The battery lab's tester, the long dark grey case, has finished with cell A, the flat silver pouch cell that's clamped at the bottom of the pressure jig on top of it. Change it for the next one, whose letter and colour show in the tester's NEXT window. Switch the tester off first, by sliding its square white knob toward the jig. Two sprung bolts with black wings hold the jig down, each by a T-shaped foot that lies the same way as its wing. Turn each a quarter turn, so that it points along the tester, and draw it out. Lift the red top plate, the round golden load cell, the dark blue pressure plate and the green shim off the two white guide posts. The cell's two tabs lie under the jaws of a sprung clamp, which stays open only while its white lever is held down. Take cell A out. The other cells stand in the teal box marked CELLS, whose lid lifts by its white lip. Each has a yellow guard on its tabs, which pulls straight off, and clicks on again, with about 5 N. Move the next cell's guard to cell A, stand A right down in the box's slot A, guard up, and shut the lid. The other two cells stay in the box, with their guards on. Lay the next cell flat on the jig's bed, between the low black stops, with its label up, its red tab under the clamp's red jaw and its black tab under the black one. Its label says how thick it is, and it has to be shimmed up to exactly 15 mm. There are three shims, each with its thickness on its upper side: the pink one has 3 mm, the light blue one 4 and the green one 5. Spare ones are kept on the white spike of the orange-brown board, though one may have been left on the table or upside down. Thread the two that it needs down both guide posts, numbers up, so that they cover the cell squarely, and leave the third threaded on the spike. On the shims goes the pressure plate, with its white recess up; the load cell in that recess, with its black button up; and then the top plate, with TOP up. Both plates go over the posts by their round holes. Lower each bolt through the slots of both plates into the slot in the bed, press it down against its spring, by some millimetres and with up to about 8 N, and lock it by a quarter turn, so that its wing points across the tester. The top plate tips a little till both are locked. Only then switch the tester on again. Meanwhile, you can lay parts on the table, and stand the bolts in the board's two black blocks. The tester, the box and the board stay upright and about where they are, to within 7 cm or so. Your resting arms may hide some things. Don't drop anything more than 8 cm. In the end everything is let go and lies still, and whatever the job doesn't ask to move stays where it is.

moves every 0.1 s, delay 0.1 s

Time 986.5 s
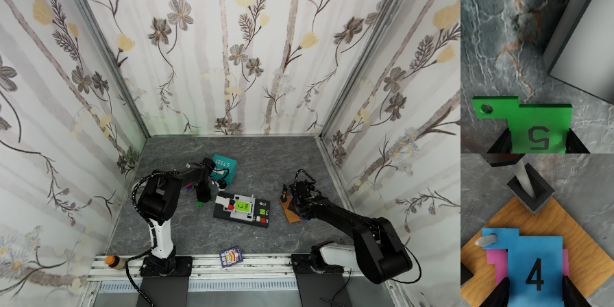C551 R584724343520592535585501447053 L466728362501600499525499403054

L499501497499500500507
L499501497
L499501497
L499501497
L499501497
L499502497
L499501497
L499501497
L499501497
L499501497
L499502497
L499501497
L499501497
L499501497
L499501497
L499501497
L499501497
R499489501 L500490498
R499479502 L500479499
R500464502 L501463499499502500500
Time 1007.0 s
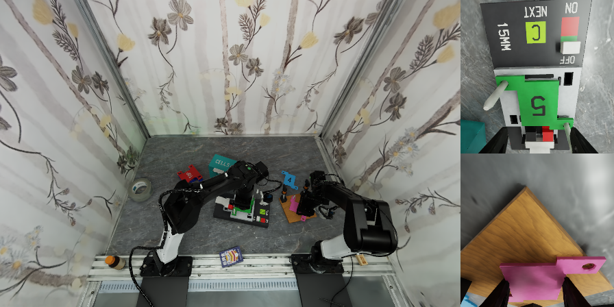C551 R585723343482598510452500412053 L515702344507600500477502403067

R499451504512490500500 L505455505507511472507
R497454503516485501500 L506458504506513472500
R494458503518481501500 L507463505505514472506
R493460504519479502500 L507464505505514472505
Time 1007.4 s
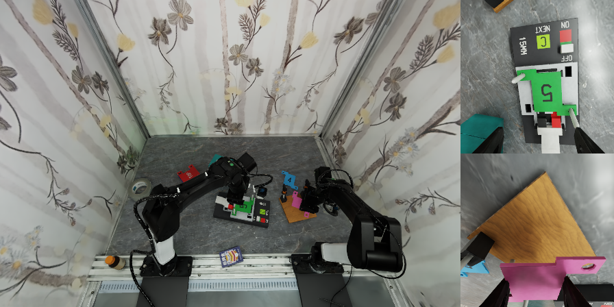C551 R585712344482596519460511409053 L513692346528596504471512405075

R490461506521478502500 L507462506506514471506
R488461508522477502500 L507460506506515470500
R485461509523477502500 L507458507507515469506
R483462509523477502500 L507458507507515469500
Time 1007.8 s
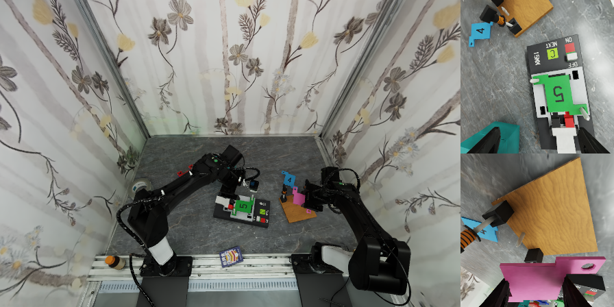C551 R583702345476591535479530407053 L512682351552585504467525409083

R482461510523477502500 L506459507507516469506
R481461512524477502500 L506458507508516469500
R480460514526477502500 L505457508508516469506
R479458516528477502500 L505457507508517469500
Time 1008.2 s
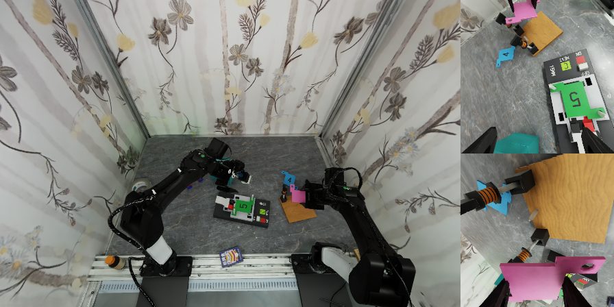C551 R579695346467584543496544411053 L510675356571570502466537413090

R477457518529476502500 L504456508509517468505
R476457518529476502500 L504457508509517468500
R475458518529476502500 L504460511508517468500
R473456517531476502500 L504463512508517469500
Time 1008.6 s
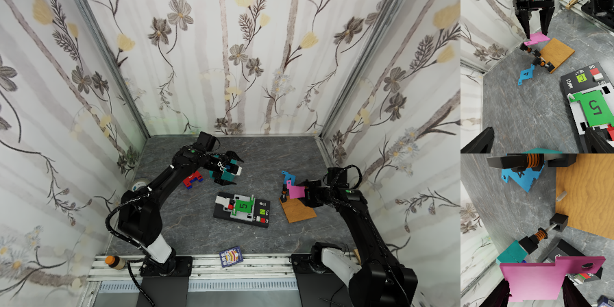C551 R574689349457574551510561421053 L509665362587550499469551420094

R471455517532475502500 L504463513508517469500
R470455516532475503500 L505459514509517468500
R470457516532475503500 L514460509510516470500
R470458515532475502500 L522464505509515472500
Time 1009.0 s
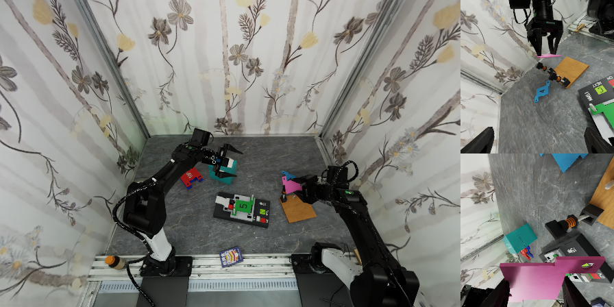C551 R567681353445561556522576439053 L510660369596527492476562425094

R469459515532475502500 L518473499506512480500
R469459514532475502500 L512481493503510487500
R469460514532475502500 L506486491502508493500
R468459513533475502500 L503490489501506495500
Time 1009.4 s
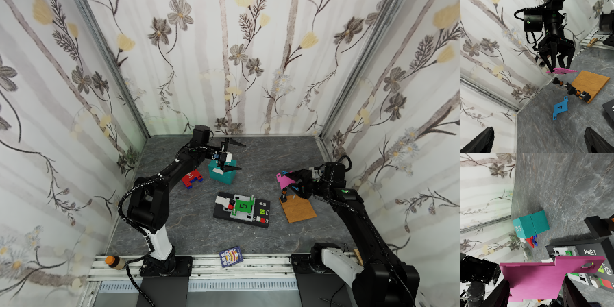C551 R560676356433549555531587461053 L513654371598513488482570430094

R468459512533475503500 L503495490500506497500
R468458511534475503500 L503496490499505498500
R468457511535476503500 L502497491499504499500
R468456510535476503500 L502499494
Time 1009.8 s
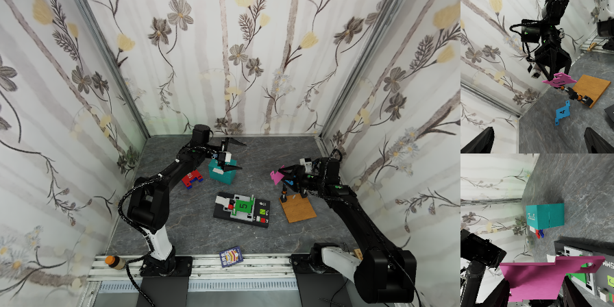C551 R551672360421538549534593484053 L514653370598511484481570431094

R467455509536476503500 L500499497
R468453509536475503500
R468450509538475504500
R468448509539475504500
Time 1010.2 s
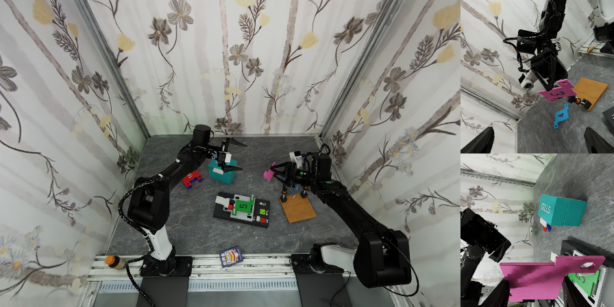C551 R543669364412528539533594508053 L514653369598511483480570431094

R468450507539476504500
R467452506538476504500
R477457502532481504500
R479460501530482504500
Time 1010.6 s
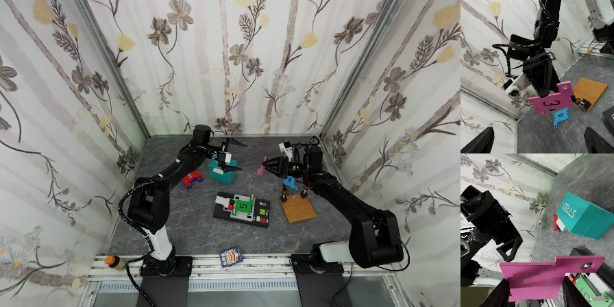C551 R534664367405519526527590534053 L514653369598511483480569431094

R481463499529483504500
R479465500528483504500
R485468499524487504500
R487470498522488504500
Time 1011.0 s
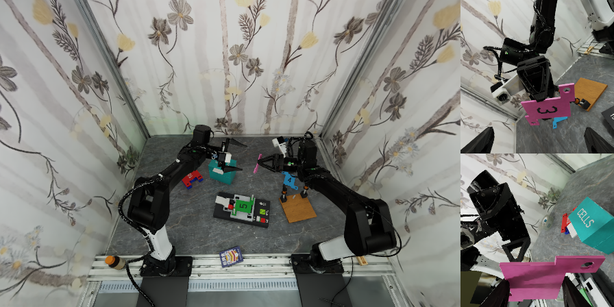C551 R529662368403515518522585547053 L514653369598511483480569431094

R489470498521489504500
R487471498520489504500
R487472498520489504500
R488473497519489504500
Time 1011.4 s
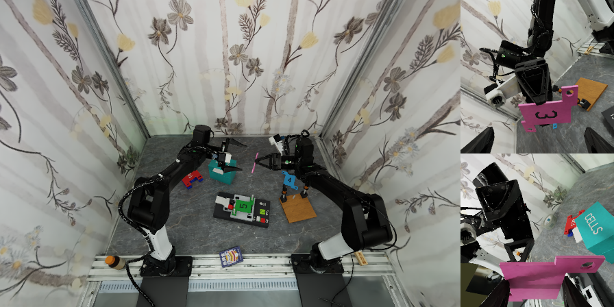C551 R526661368402513512517581556053 L514653369598511483480569431094

R488473498519489504500
R491474497517491504500
R494475497516493503500
R496476497514494503500
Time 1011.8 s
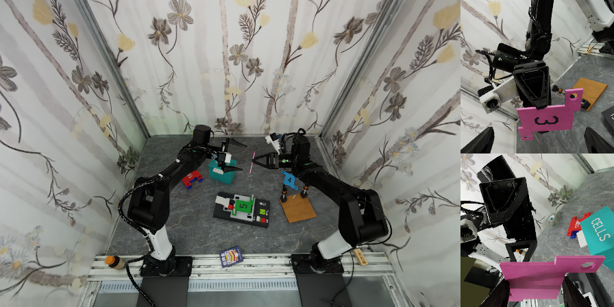C551 R523660369401511508514578562053 L514653369598511483480569431094

R497476497513495503500
R497477497511495503500
R497478497510495503500
R497481497509496503500
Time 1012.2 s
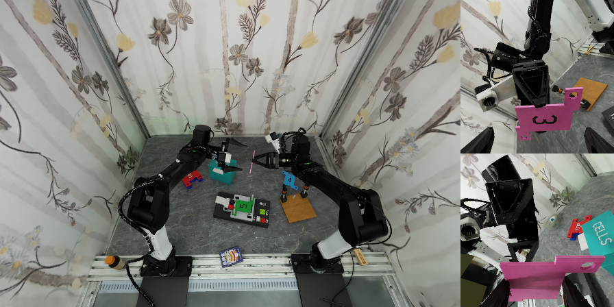C551 R523658369401510507512575565053 L514653369598511483480569431094

R499487497506497502500
R500494498503499501500
R500497500
R500497500
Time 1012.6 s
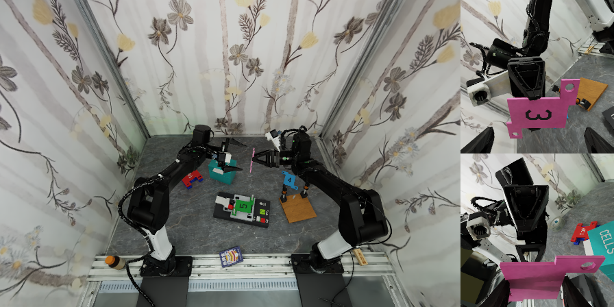C551 R522655368400508504508571570053 L514653369598511483480570431094

R500498500
hold
hold
L505502500500501499500
L511504501499502498500
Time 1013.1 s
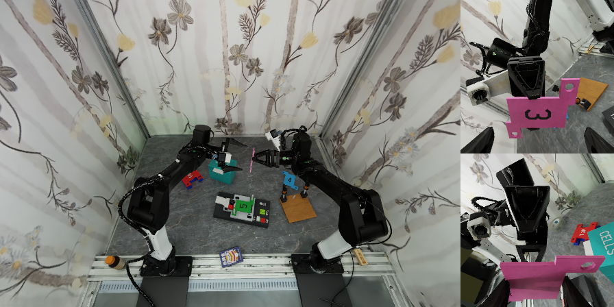C551 R522654368400508504508571570053 L514653369598511483480570431094

L515506501498502498500
L518508501497503498500
L516512503496502499500
L514514505496501500500
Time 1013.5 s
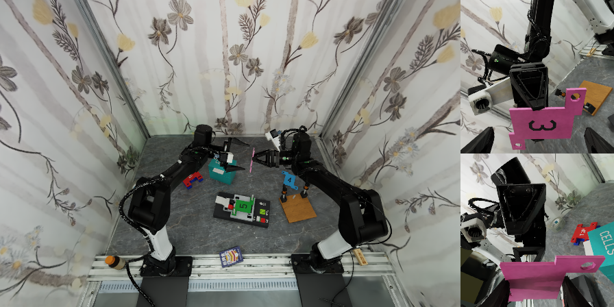C551 R522654368400508504508571570053 L518651368598508481481572433094

L513515504496501501500
L512513503496501501500
L513513502496501501500
L514512503497500501500
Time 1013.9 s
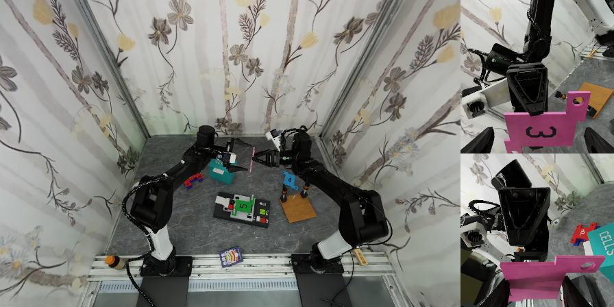C551 R522654368400508504509571570053 L520652368598508480481571432094

L513512503497500501500
L510512504497500501500
L508512505497500501500
L506512505497500501500
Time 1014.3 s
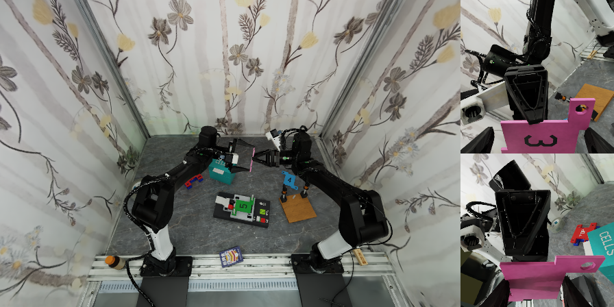C551 R522654368400508504509571570053 L521652367598508480481571432094

L506512505497500501500
L506512505497500501500
L506512505497500501500
L504507503498500501495
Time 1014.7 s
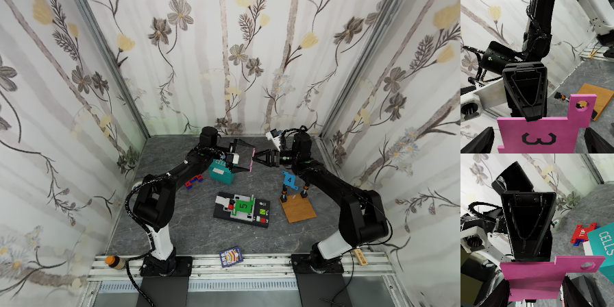C551 R522654368400508505509571570053 L522654368598508480480569431094

L501500500500500500495
L499495499501500500494
L499495499501500500494
L499495499501500500494
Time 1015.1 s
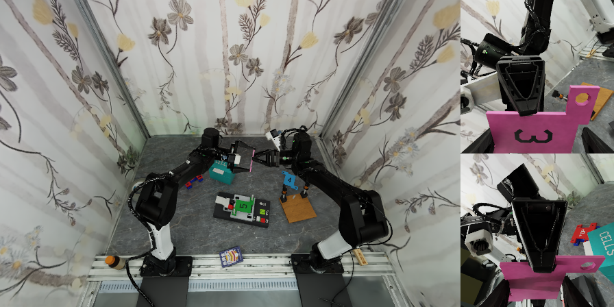C551 R522654368400508504509571570053 L523656369598508480480568429086

L499495499501500500494
L499496499501501499494
L499497498501501499494
L499498497501501500494
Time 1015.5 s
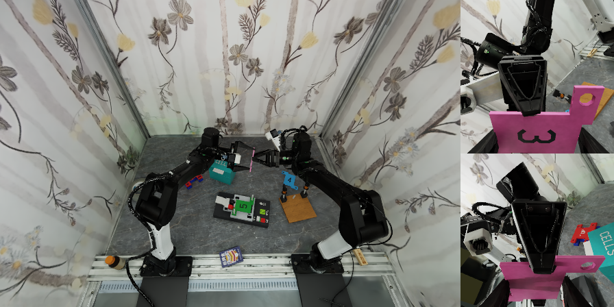C551 R522654368400508504508571570053 L523656369598508481481569430078

L499498497500501500494
R501501502 L499499497500501500494
L499499497499501500495
L499499497500501500495
